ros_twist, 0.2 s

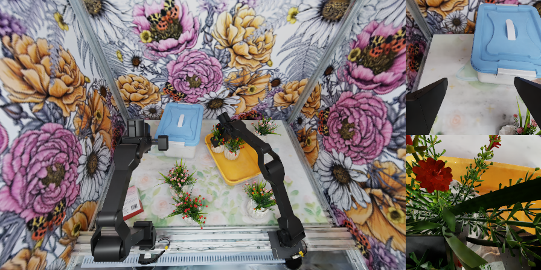R 519 -75 71, 43 4 -90, 40 -91 14, 27. L 350 302 277, 75 0 -66, 0 -100 0, 86. Camera -141 89 882, 65 -3 -76, -2 -100 2

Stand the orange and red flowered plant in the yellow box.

right_twist: {linear: {x: -0.007, y: 0.002, z: 0.088}, angular: {x: 0.04, y: -0.15, z: 0.03}}
right_gripper: {position: 0.028}
left_twist: {linear: {x: 0.000, y: 0.000, z: 0.000}, angular: {x: 0.00, y: 0.00, z: 0.00}}
left_gripper: {position: 0.086}
